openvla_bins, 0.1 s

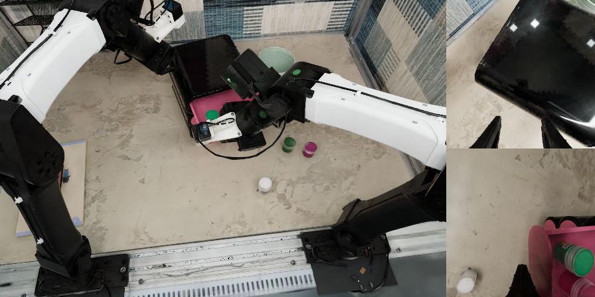R 6 -21 653, -46 33 82, -31 -93 20, 0. L -134 -210 701, 36 6 93, 75 57 -33, 44. Camera 714, 0 -51 -86

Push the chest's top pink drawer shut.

124 120 133 128 128 128 0 128 128 128 128 128 128 120
